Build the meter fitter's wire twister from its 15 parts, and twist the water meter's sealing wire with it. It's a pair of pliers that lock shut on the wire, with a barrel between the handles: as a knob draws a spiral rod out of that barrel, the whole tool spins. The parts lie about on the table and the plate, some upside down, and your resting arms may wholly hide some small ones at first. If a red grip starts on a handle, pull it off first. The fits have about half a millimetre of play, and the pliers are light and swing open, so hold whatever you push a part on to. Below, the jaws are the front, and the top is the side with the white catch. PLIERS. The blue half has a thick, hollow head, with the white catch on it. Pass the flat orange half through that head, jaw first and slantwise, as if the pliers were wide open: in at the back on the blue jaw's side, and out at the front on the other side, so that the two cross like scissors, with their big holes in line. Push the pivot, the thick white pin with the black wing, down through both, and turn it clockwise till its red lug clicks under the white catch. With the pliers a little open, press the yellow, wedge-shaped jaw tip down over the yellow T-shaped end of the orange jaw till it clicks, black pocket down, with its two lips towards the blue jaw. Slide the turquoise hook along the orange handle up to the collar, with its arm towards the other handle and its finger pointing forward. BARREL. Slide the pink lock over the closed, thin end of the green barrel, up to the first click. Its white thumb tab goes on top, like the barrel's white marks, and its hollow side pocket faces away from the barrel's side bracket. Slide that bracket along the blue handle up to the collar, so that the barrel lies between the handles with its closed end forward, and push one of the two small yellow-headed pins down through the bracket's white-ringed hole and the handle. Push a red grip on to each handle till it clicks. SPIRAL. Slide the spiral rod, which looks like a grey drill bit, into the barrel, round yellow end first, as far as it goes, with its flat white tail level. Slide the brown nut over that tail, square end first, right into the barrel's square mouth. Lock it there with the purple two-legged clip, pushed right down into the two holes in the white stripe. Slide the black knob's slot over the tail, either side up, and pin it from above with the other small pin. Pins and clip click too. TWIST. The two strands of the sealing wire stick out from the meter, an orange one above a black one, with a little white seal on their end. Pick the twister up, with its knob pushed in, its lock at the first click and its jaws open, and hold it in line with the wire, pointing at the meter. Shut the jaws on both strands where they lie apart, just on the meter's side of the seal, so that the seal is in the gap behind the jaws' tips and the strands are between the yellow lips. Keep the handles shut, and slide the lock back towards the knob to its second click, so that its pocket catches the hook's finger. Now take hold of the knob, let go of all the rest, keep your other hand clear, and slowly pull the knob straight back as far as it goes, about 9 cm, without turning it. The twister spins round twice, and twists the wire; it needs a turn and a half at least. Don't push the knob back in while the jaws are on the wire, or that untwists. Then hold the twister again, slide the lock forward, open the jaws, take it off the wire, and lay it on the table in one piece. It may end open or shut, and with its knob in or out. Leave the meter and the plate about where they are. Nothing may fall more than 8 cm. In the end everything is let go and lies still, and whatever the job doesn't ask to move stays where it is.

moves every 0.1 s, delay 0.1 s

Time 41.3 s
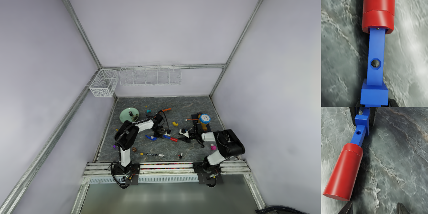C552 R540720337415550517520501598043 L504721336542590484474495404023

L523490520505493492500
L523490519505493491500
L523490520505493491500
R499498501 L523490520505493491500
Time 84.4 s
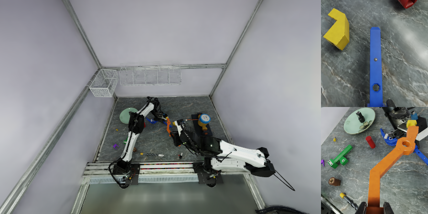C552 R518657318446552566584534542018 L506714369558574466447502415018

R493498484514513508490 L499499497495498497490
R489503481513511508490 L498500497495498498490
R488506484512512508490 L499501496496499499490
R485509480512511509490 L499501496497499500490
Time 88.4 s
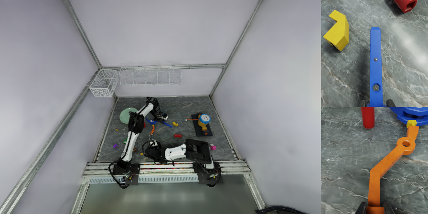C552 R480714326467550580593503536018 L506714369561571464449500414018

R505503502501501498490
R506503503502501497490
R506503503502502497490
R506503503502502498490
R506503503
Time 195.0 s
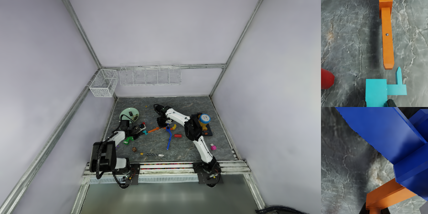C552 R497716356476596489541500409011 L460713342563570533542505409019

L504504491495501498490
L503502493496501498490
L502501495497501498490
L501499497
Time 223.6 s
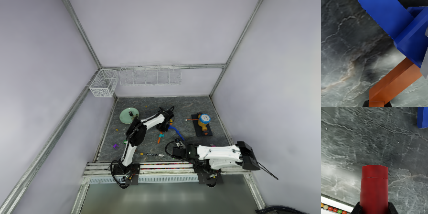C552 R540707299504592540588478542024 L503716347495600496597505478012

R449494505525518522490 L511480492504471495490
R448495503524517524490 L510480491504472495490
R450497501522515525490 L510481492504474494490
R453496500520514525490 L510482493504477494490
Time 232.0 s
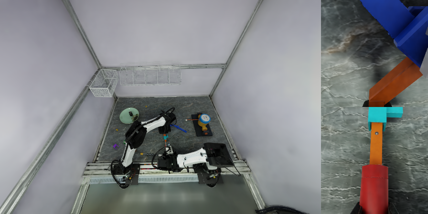C552 R513717306487572568599503516025 L507717342500600497598501517012

R501501494 L499498502
R501501492 L499496508505500501490
R501501492 L498495509506500501490
R500501494 L498495509506500501490
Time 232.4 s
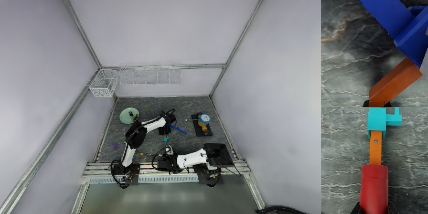C552 R513717305487572569599503516025 L507717340500600495599501517012

R499501496 L497495510506500501490
R499501497 L496495510505500501490
R499502497 L497496509505499501490
R500502496 L498497508504500501490
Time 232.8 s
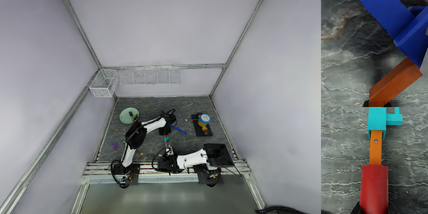C552 R513717304487571569599503515025 L507717340500600496599501516012

R500502496 L498499507503500501490
hold
R499499501
R498499501 L501501497
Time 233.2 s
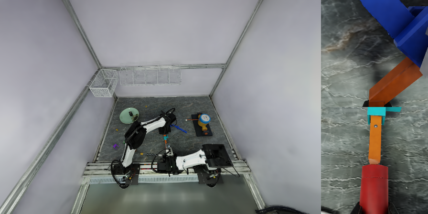C552 R513718303489572569599501515025 L506716343499600501599501516012

L501501496
L502501497
L502501497
L501501497
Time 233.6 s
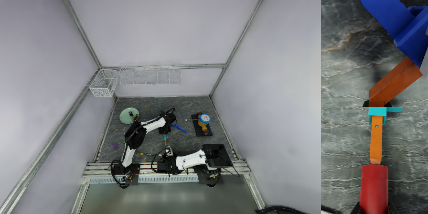C552 R513717303489572569599501515025 L506716343499600501599501516012

L501501498
L501501499
hold
hold
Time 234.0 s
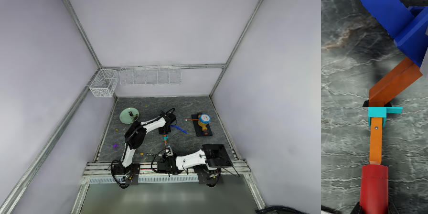C552 R513717303489572569599501515025 L507716342499600500599501516012

hold
hold
hold
hold
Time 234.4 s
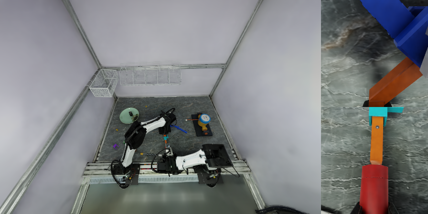C552 R513717303489572569599501515025 L507716342499600500599501516012

hold
R502500502499499500490
R504501504498498500490
R504501505
R505500506
R505499507 L501502498
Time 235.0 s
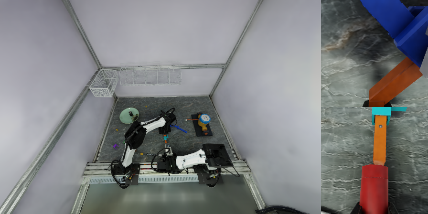C552 R513718304488573567599502516025 L507716343499600501599501516012

R505499509 L501502496
R505498509500501501490 L501502496
R504497506 L500501497
R502497502 L500501496
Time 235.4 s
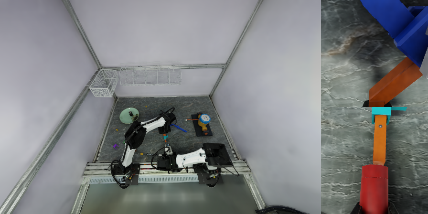C552 R512718305488574566599501517025 L506716344499600502599501517012

R502497502 L500501496
R502497502 L500501496
R502497502 L500500496
R502497502 L500500497
R502497502 L500500497
R502497502 L500500497
R502497502 L500500497
R502497502 L500500497
R502497502 L500500497
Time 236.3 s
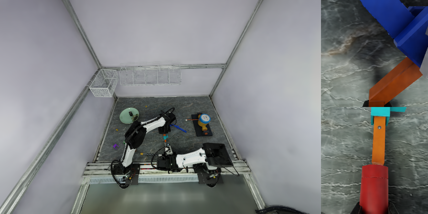C552 R512718305488574566599502517025 L506716344498600501599501517012

R502498502 L501500498
R502500502
R503501502 L502500501
R503501502 L502500502
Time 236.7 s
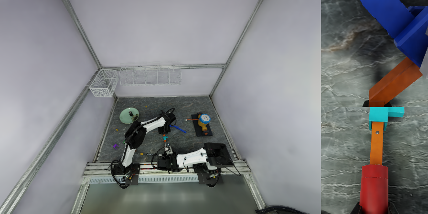C552 R512717305487573567599503516025 L506716343498600499599502517012

R502501502 L502500502
hold
hold
hold
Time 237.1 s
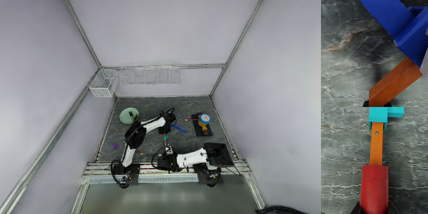C552 R513717305487573567599503516025 L506716343499600500599501517012

hold
R498498508502501500490 L499500494498500500490
R496496516503502501490 L499501488495500501490
R496496520503502501490 L499501486495501501490
R496498518 L496501488495501502490
R496498518 L495501489496500502490
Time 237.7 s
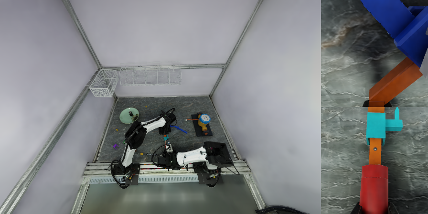C552 R513717310489572568599502514025 L507716342500600498599500516012

R496498518 L495501490496500502490
R495498518 L495501490496500502490
R494498518 L494502489496500502490
R494497518 L494501489496500503490
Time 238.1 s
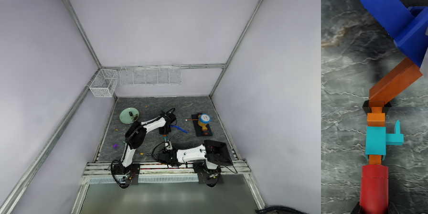C552 R513717314489572568599502514025 L508716342501600498599499517012

R492496520502501502490 L494501489496501503490
R493496516502502502490 L493501489495501503490
R494495514503502503490 L493502487495501502490
R494494514503503503490 L494502484493501502490
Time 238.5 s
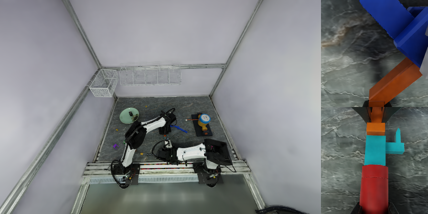C552 R512717316489573568599501515025 L507716342500600498598500517012

R494493515504504504490 L494502482492502503490
R494493515504504504490 L494502481492502503490
R495493515504504504490 L494502481493502503490
R495494512503503503490 L495502486495502502490
R495496510502503503490 L495501490496502502490
R495497508502502503490 L495501493497501502490
R495497506501502502490 L495500496499501502490
R495498505 L495500499
R495499503500501502490 L496500502501501502490
R495500501 L496499505502501501490
R495500501 L496500505
R495500501 L496499505
R495500501 L496500505
R495500501 L496499505
R495500501 L496499505
R495500501 L496500505
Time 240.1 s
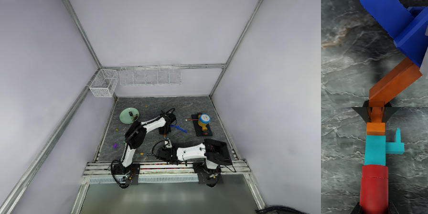C552 R512717316488573568599502515025 L507716342500600499598500517012

R496500501 L496499504
R497500501 L497499504
L498499503
L499499503
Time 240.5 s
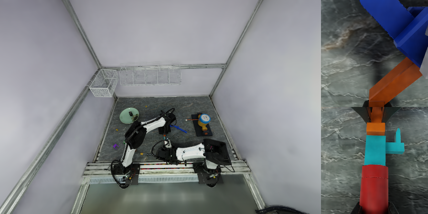C552 R511717317488572568599503514025 L506716342499600499599501517012

L499499503
L499499503
L500499503
L500499503
L500499503
L500499502
L500499502
L501499502
L501499502
L501499502
R500499500499500499518 L501499502
R500499500499500499518
R500499499500500499516
R501502495 L502498503
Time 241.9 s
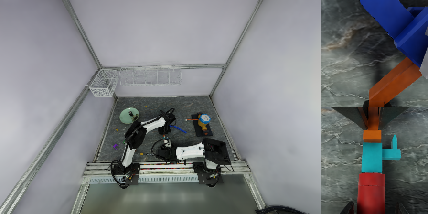C552 R511716318489572568599504512041 L506717342498600498599502517012

R502503494 L503498504
R502502496 L503498504
R503502495 L503498504
R505501494500500499500 L503498503
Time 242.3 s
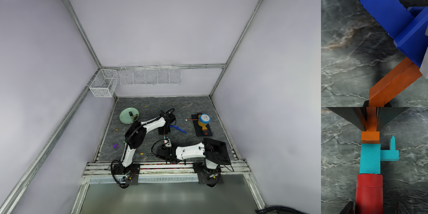C552 R511717318489572568599503513041 L506717342499600498599502517012

R508493487499501498500 L503498503
R511485481 L502498502
R516474487498503498500 L500494501501502500490
R519464496498506500500 L499490500500505501490
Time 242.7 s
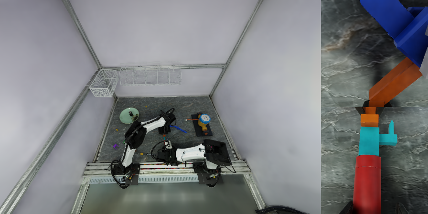C552 R513715312491574566599499514041 L506717342499600499599501517012

R525466513497510500500 L500489502500510501490
R532473523495512499500 L501489504500515501490
R535482528494512498500 L503490506500517501490
R536485525492511498500 L503493507500518501490
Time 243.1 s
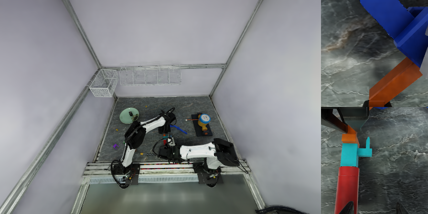C552 R521706319499575566600500501041 L507714343500600499600500506012

R534484520492509499500 L503497507499519501490
R533484519491509500500 L502501506499520502490
R534483517491509501530 L502504506498520503490
R536484515491510501530 L502507507498520503490
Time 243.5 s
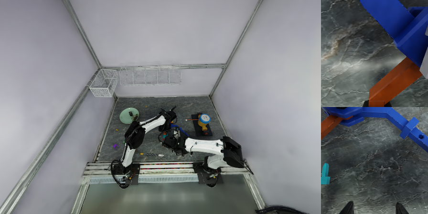C552 R533701327509579561599499486055 L508710344501600501599499488012

R537485513491509501515 L502509507498519503490
R538486509491509502500 L500512507497519504490
R539487507490509502500 L500512508497519504490
R538487506491509503500 L501511509497519504490
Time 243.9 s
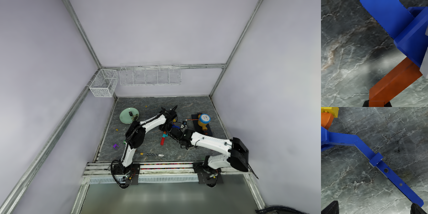C552 R546697333517583553596498472070 L509710346501600500595500470012

R539488503490510504500 L501511509498519503490
R539489501490511504500 L501511508498520503490
R538490498491510504500 L500511508497519503490
R538492496491510505500 L501511509497520503490
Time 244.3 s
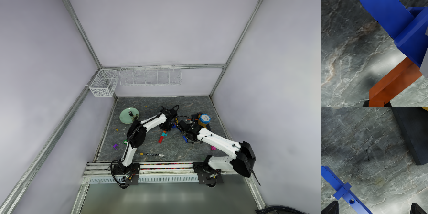C552 R560694335524587544590497457070 L510709347500600500588500453012

R538494493491511506500 L501512509497520503490
R534494492491510506500 L500512507497519503490
R533497490491510507500 L501512507497520503490
R533498488491511508500 L501512508497522503490
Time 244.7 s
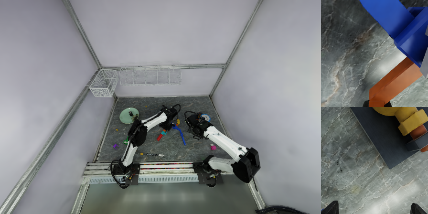C552 R574693334527590533582496443070 L511709350500600501578500438012

R527499489493509508500 L501512507497519503490
R527501487493510509500 L500513508497520503490
R528505485492512510500 L500512508497522503490
R521505487493509508500 L500512507497518503490
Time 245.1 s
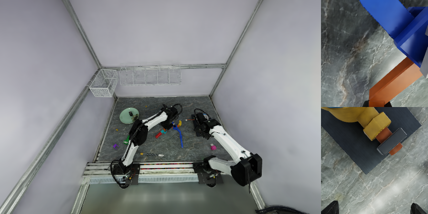C552 R586693332527594522570496429070 L512709352500600501565501424012

R520509483493510510500 L501513507497520503490
R521512481493511511500 L501513507497522503490
R527518476492515513500 L501513508497525503490
R526521473492516514500 L500513509497527503490
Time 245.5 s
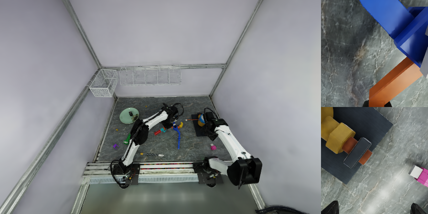C552 R597695328524596511556496417070 L513709354500600502548502412012

R520524472493515515500 L500513509496528503490
R517525473495515516500 L500514509496528503490
R513526473497515517500 L500514508496528503490
R510526474499515517500 L499515506496528503490
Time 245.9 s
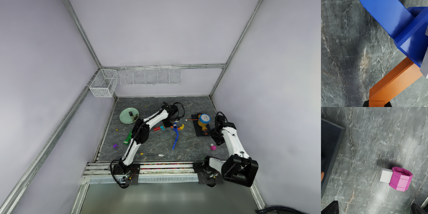C552 R606702318513599499535494407070 L513709357500600503524503403012

R505523479501512514500 L499515506496529503490
R501519484502509512500 L499515506496529503490
R496512493503504508500 L499515507496529503490
R494507499503501506500 L499515507495529504490
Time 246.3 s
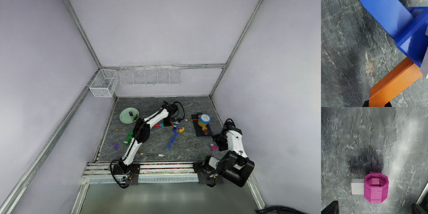C552 R610707311504600496521495402070 L514709360500600503497503400012

R493504502503499505500 L498515506495529504490
R493503501502498504500 L498516505495529504490
R493503501502498504500 L496517503495529504490
R493503501502498504500 L496516504495529504490
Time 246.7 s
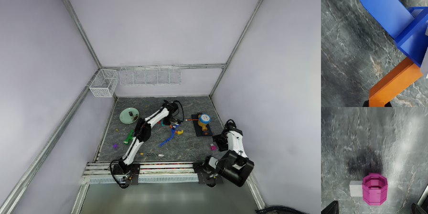C552 R610708311503600497521496402070 L514709362500600504470504405012

R494503500502499503500 L496517504495528503490
R496502500 L496517505495528503490
L496518504495528504490
L497517504495528503490
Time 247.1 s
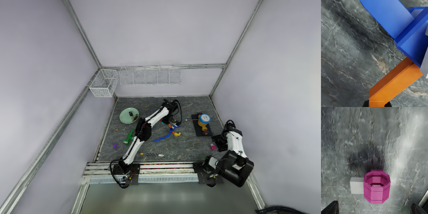C552 R608708311500600498522498402070 L514709365500600505446504416012

L498522503495523503490
L497525502495518503490
L497530501495510503490
L498534500495505502490
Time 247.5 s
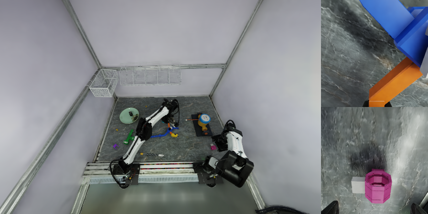C552 R608708311500600499522499402070 L514711367500600505431504428012

L497533498495499502490
L494533496494494502490
L489526495494486502490
L486520494495480501490
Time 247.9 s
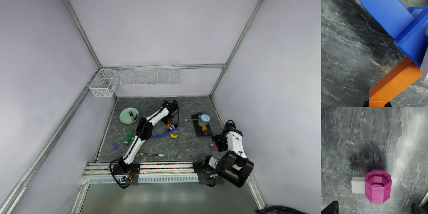C552 R608708311500600499522499402070 L514716367499600504432502426012

L488514495496482500490
L490504495498483499490
L492501496499485499490
L491501495498484499490
